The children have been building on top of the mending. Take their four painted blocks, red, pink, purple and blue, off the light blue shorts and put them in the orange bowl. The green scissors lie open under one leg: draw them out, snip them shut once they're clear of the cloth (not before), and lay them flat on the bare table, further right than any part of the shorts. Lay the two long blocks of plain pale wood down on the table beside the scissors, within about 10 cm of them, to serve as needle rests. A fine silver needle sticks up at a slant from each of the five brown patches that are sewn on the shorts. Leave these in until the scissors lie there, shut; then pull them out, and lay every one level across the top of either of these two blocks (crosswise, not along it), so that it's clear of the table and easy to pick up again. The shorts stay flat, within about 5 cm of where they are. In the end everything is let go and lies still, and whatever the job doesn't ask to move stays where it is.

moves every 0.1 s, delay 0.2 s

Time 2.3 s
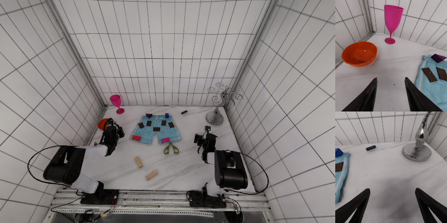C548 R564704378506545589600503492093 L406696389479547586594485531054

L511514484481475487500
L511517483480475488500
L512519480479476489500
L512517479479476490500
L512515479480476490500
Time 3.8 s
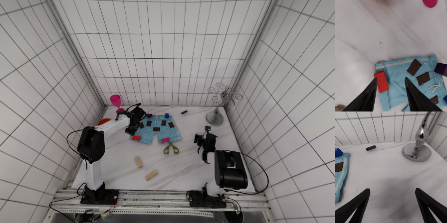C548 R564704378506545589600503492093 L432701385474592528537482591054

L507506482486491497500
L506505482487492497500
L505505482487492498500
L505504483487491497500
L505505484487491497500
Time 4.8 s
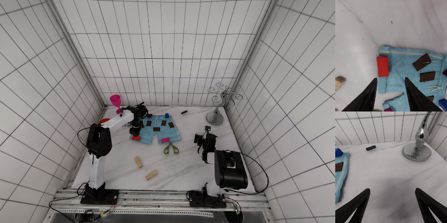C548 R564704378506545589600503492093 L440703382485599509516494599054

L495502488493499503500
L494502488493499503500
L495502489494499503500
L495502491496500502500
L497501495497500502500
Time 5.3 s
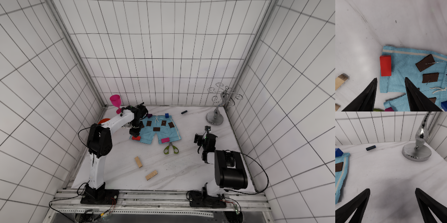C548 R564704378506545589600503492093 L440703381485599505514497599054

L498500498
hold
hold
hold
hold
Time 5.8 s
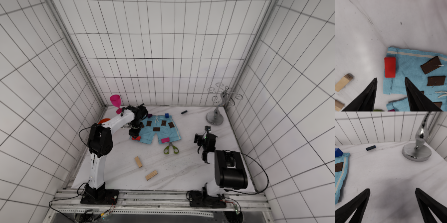C548 R564704378506545589600503492093 L439703379483598501514502599054

hold
L499509501
L498519500501501500500
L497528500
L496532500501503499500
L499524504503503499500
L499518506503502499500
L499511508504501499490
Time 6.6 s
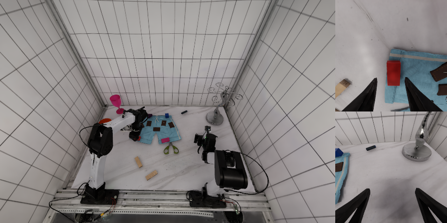C548 R564704378506545589600503492093 L438711376482598499515504599054

L498509506503501499490
L497509503501501500486
L497506502501501500491
L496505502501501500495
L496505501
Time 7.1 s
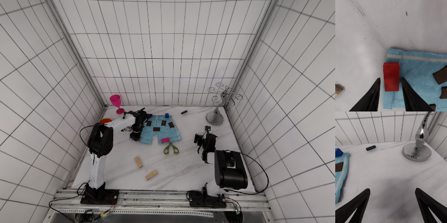C548 R564704378506545589600503492093 L439714378483599502516501599039

L496505501
L496503501
L498501502501500500464
L499500501500500500464
L499499500500500500471
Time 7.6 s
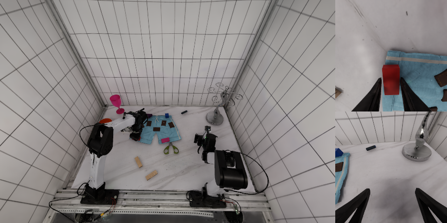C548 R564704378506545589600503492093 L438715378484599502516501599029

L499499501500500500471
L500499501500500500471
L499486500
L499474500
L499460500
L499449500501501500490
L491447500501508499490
L482449500502514499490
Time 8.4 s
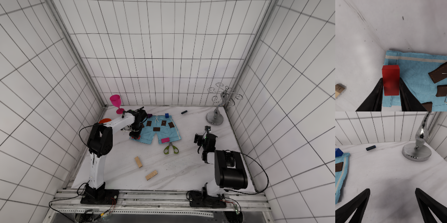C548 R564704378506545589600503492093 L438710379484599502516500599029

L470458505502520499490
L464466511503523498490
L463477515504526497490
L464484516504527497490
L467487517505528496490
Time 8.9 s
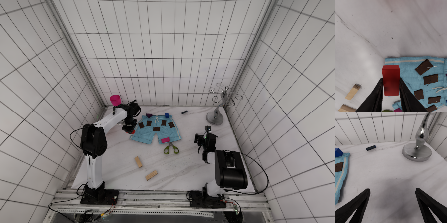C548 R564704378506545589600503492093 L428698383485599506532499595029

L469487520506528495490
L470487522507529495490
L470486523508529495490
L471486523508529495490
L471486523508529495490
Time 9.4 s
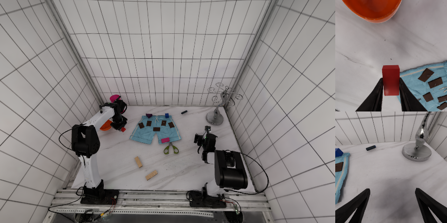C548 R564704378506545589600503492093 L410698389491599510557497582029

L471486525508529495490
L471486528509529495490
L471489530508529495490
L473495527507528495490
L485496520505522496490
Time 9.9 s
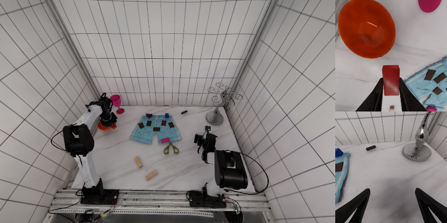C548 R564704378506545589600503492093 L394696396499599516578491562029

L489496516504521496490
L491494515504519496490
L490494517505518496490
L490496512504514496490
L493497510503512496490
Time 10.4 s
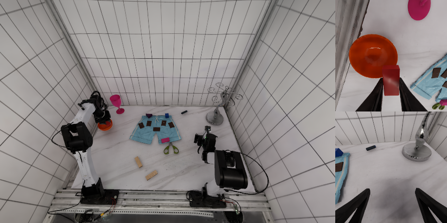C548 R564704378506545589600503492093 L383696402506598519590487542029

L498497510503511496490
L499498511504510496490
L500498510504509496490
L499498510504508496490
L498497511504507497490
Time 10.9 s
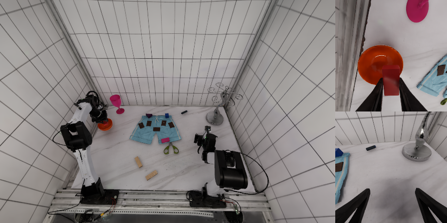C548 R564704378506545589600503492093 L378697404509598519594485531029

L498497511504507497490
L501496509504506497490
L504496508503504497490
L506495507503503497490
L506495508503502497490
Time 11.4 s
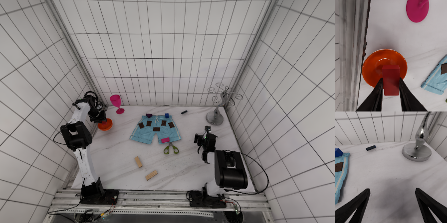C548 R564704378506545589600503492093 L375698405511598518596484525029

L506495508504502497490
L506495508504501496490
L505496507503501497490
L504496506503501498490
L502498504
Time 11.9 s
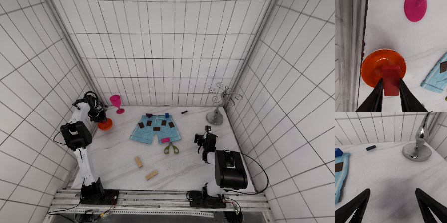C548 R564704378506545589600503492093 L376698406513597519596482523029

L502500501
hold
hold
hold
L502512501
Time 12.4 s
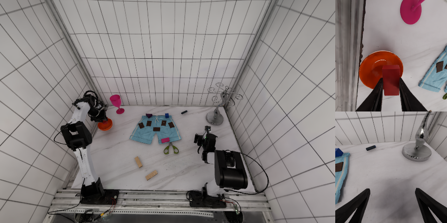C548 R564704378506545589600503492093 L377697407515597521595480523029

L504524502
L505533502
L503532506
L501522508503499501490
L500514509503499502490
L501508507502499502514
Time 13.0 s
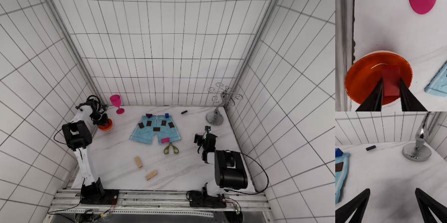C548 R564704378506545589600503492093 L377708406516597518595480523029

L501505504501500501511
L502505501500499501510
L501505499
L502505498
L501503499
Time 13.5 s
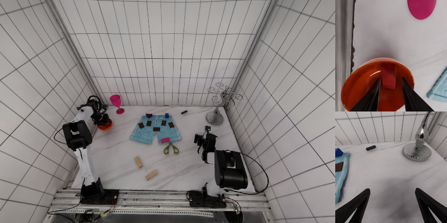C548 R564704378506545589600503492093 L377710408515596522595480522040

L500490498
L498477497
L498463497
L499452497500500501500
L514463491500505501512
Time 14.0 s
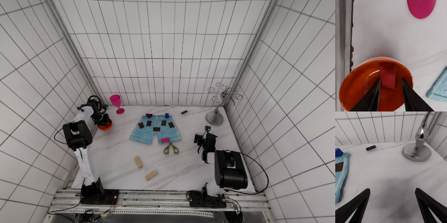C548 R564704378506545589600503492093 L378708408515597521595480522040

L528477483498510501512
L541489478498515501507
L544487481501518502500
L542482485505518503500
L538480490507518503500
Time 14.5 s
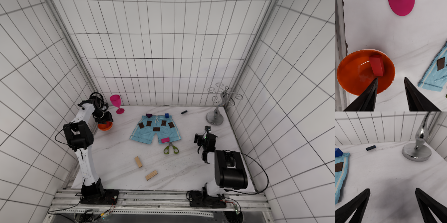C548 R564704378506545589600503492093 L389702404517597516597481512052

L537481492508518503500
L537483492508518503500
L538485491507518503500
L539485491507518503500
L538485492508518503500
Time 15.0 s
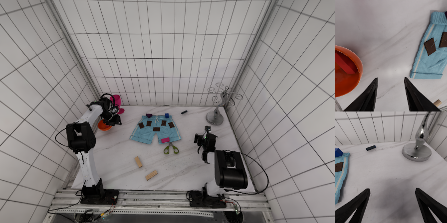C548 R564704378506545589600503492093 L406700398520597514598482489052

L538485491507517502500
L537485491507517502500
L537485491507517502500
L537486490507518502500
L538486490507518502500
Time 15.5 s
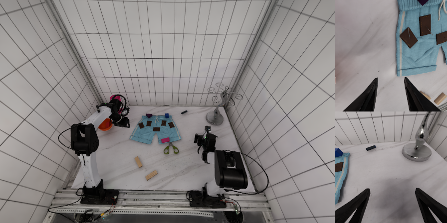C548 R564704378506545589600503492093 L423700394521597513593484466052

L538486490507517502500
L538486490507517502500
L537486489507517502500
L537486490507517502500
L537486490507517501500
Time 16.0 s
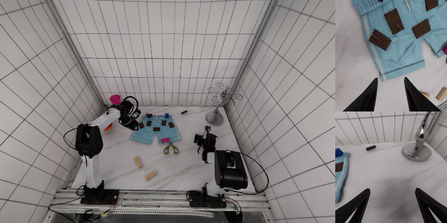C548 R564704378506545589600503492093 L439700389522597511584487447052

L537485491507517501500
L538485492507517501500
L539485494507517501500
L540487494507518501500
L539492493505518502500
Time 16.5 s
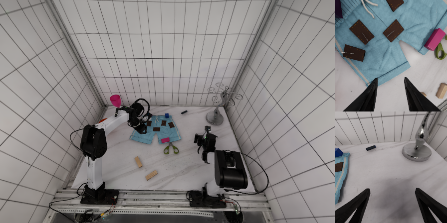C548 R564704378506545589600503492093 L458698383524597511568491428052

L538498491503517503500
L537500490502517503500
L537500489502517503500
L536500489503517503500
L523499493502513503500
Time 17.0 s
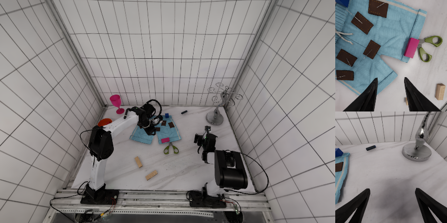C548 R564704378506545589600503492093 L474697379525596510552495415052

L519503494502512503500
L516504496502511503500
L517506497502510502500
L514505498502509502500
L512505497502508501500
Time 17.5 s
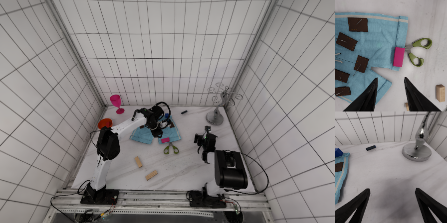C548 R564704378506545589600503492093 L485698376525597508537498407052

L509505499502507501500
L507505501502506501500
L507506502502505501500
L508506503502505500500
L509504503503505500500
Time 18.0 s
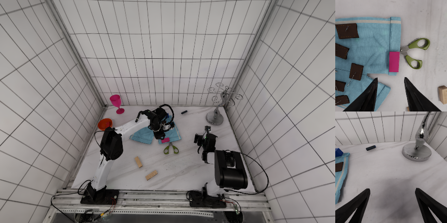C548 R564704378506545589600503492093 L489701373524597506530498405052

L510503503503505500500
L508501504503504499500
L506499504502503499500
L503498505502502499500
L502498505
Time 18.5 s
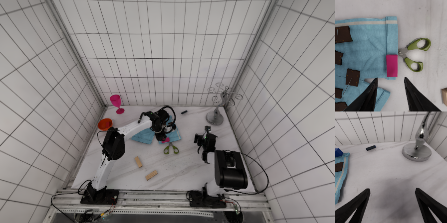C548 R564704378506545589600503492093 L491704373524597505525499403052

L503498504
L503498504
L502498504
L501499503
hold
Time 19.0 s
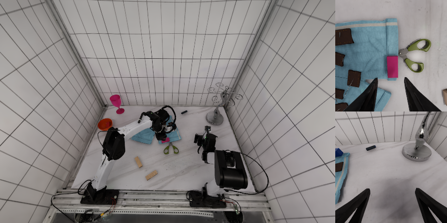C548 R564704378506545589600503492093 L492704373524597506524500403052

hold
hold
L503508498
L507516496500498500500
L508525496
L508532495
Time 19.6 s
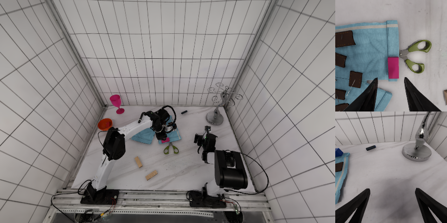C548 R564704378506545589600503492093 L493704374525597507524501403052

L506528496
L504521499
L502513499500498501490
L501510498500498500490
L500509497499498501486
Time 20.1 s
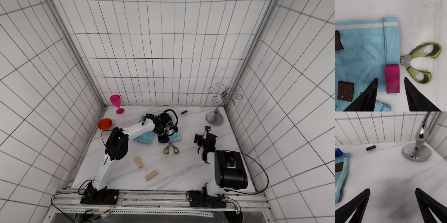C548 R564704378506545589600503492093 L495712373525597507524501403050

L499508495498499501492
L499506495
L499505496
L499505496
L499505496
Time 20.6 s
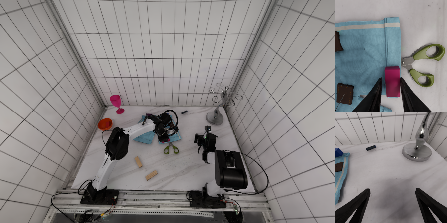C548 R564704378506545589600503492093 L496713374525597508524501403035

L499505496499499501465
L499504497499499501465
L499502498499499501472
L499503498500500501473
L499503498500500501473
L498490498
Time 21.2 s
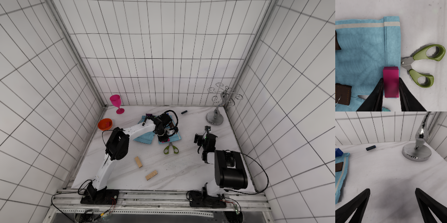C548 R564704378506545589600503492093 L496713373525597507525501403028

L498477498
L496463499
L495449502501498500490
L486448507502494500490
L474452508502489501490
L461462509502486502490
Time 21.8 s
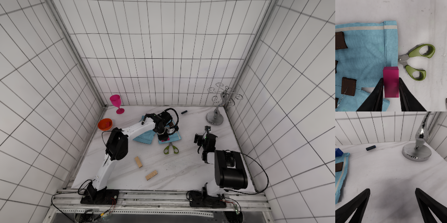C548 R564704378506545589600503492093 L496707373524597507526501403028

L453462513504483502490
L448464517505481501490
L449468519506481500490
L451474519507482500490
L453477519507483500490
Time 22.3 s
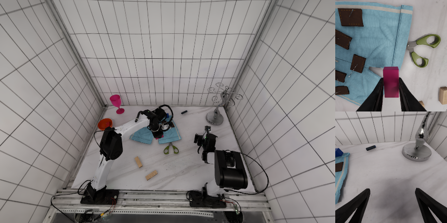C548 R564704378506545589600503492093 L482702375516598509541501409028

L455476521508483500490
L456474522509483499490
L455473521509482499490
L454474521509482500490
L454474521509482500490
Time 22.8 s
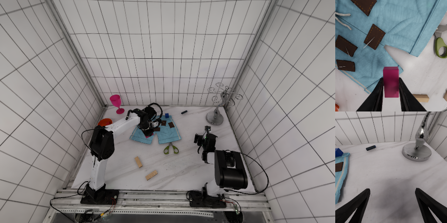C548 R564704378506545589600503492093 L464702379509599512559504420028

L453476520509483501490
L452476519509483501490
L452476519509483501490
L452475520509483501490
L452476519509483502490
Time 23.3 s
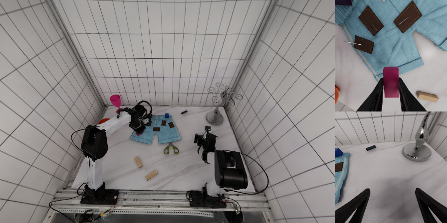C548 R564704378506545589600503492093 L447701384502599516575509434028

L452476518509483502490
L451477517509483502490
L451476517509483503490
L450476517509483503490
L450476517509483503490
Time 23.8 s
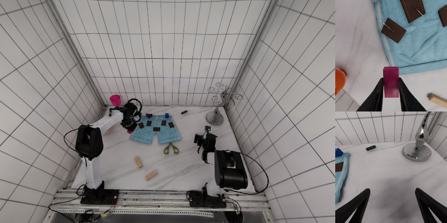C548 R564704378506545589600503492093 L429701389495598518586514451028

L450476517509483503490
L450476518509482504490
L450477518509482504490
L450477520509483504490
L449479520508483504490
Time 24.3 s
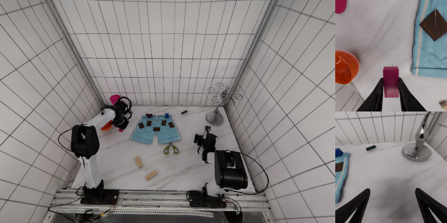C548 R564704378506545589600503492093 L410700393486597519594519473028

L448483520507483505490
L448486518506482505490
L449488515505482505490
L449487514505483505490
L462486510504487504490
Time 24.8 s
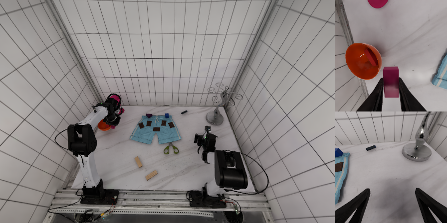C548 R564704378506545589600503492093 L394699399479595521597523492028

L465486509504488504490
L468487508503489504490
L467488508503489504490
L470488506503491504490
L473489504503492504490
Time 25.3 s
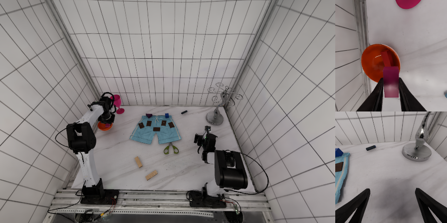C548 R564704378506545589600503492093 L383699403473594519596526507028

L477488504503493503490
L478488506503493503490
L478489506503494503490
L478489504503494503490
L479489503503494503490
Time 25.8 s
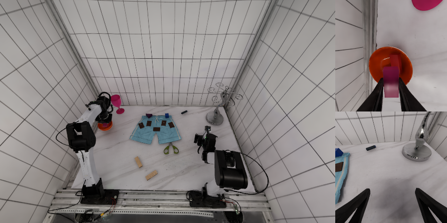C548 R564704378506545589600503492093 L377700404470594518595527514028

L479488504503494504490
L482488505504495504490
L484487504503496503490
L486487503503497503490
L487487503503497503490
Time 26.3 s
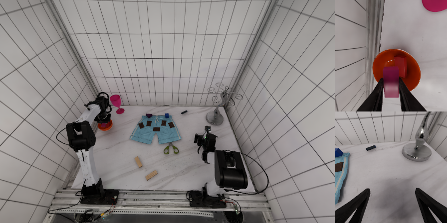C548 R564704378506545589600503492093 L374701404469594516594528518028

L487487503503497503490
L487487503503497503490
L489488502503498502490
L493492501
L498495500
L501496500
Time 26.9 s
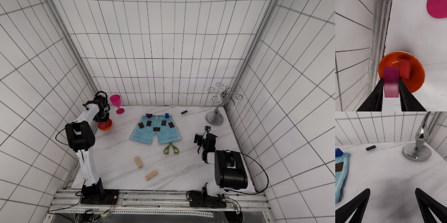C548 R564704378506545589600503492093 L370699405467593518593529521028

L501496500
L501497500
L502497500
L501497500
L501497500
L501497500
L501497500
L501497500
L501497500
L501497500
L501497500
L501498500
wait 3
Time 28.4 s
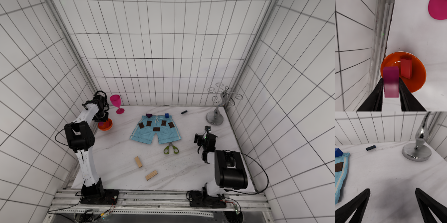C548 R564704378506545589600503492093 L370697405466592518593530522028

hold
L500513500
L498524501
L498533502
L496535505
L496529507
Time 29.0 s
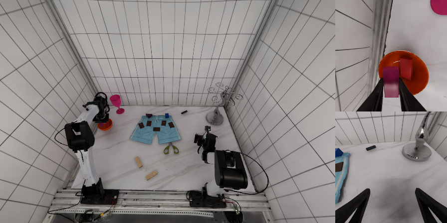C548 R564704378506545589600503492093 L370701404466593517593530521028

L496524507
L496517507501499500514
L496514505500499500511
L496514503499499500510
L496514501
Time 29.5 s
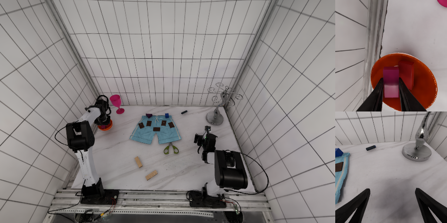C548 R564704378506545589600503492093 L370707405466592520593530521033

L497515500
L497515499497499500500
L499502498497499500500
L502488498497500500500
L503468498
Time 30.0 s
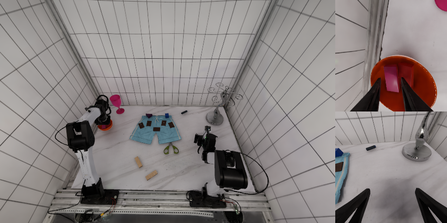C548 R564704378506545589600503492093 L370708406466592520593530521039

L504455499
L515457498501503498525
L526462496501506497525
L538472496503508496514
L549472501506510495500
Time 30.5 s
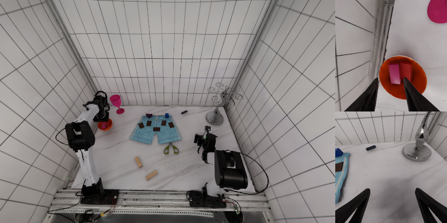C548 R564704378506545589600503492093 L370699407466592520593530521056

L553475504509511494500
L552480506509510494500
L549486507510509493500
L549487510510509493500
L550487510511509493500
